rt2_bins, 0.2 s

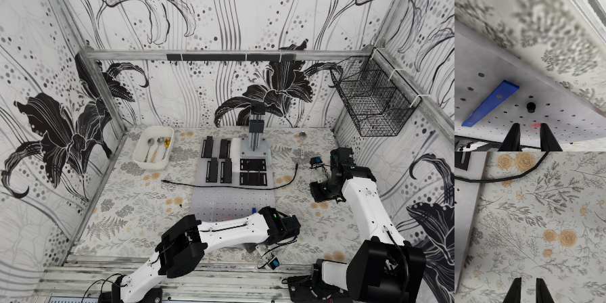R 262 -349 145, 33 5 -94, 14 -99 0, 13. L 167 -93 50, 33 21 -92, -55 84 -1, 21. Camera -128 -11 869, 65 -3 -76, -7 -100 -2

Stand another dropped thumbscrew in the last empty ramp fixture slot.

0 128 128 128 128 128 128 221 128 128 123 128 128 128 194
